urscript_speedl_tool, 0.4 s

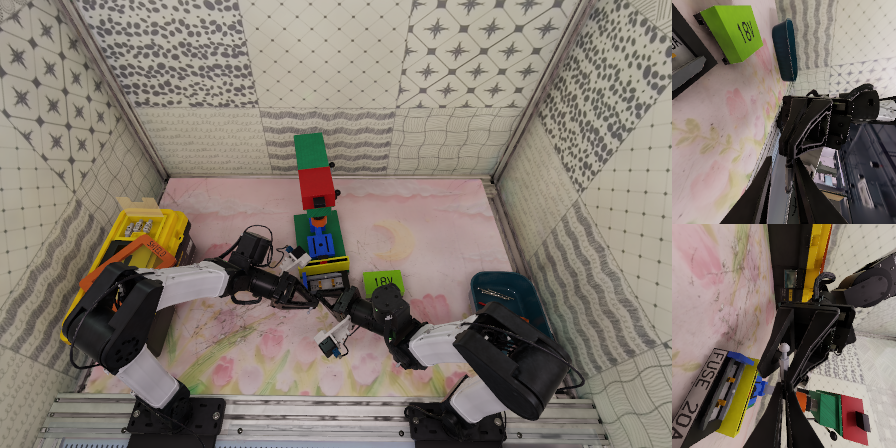R -36 745 354, -85 20 48, -22 -98 2, 5. L -60 752 339, 92 29 -27, 23 -95 -21, 23. Camera 883, 0 80 60, 100 0 0

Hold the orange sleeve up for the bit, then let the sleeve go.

speedl(in_tool([-0.005, -0.008, -0.049, 0.02, -0.01, 0.03]), a=5) # right
rq_move(255) # right
speedl(in_tool([0.005, 0.002, -0.066, 0.02, 0.03, 0.02]), a=5) # left
rq_move(189) # left
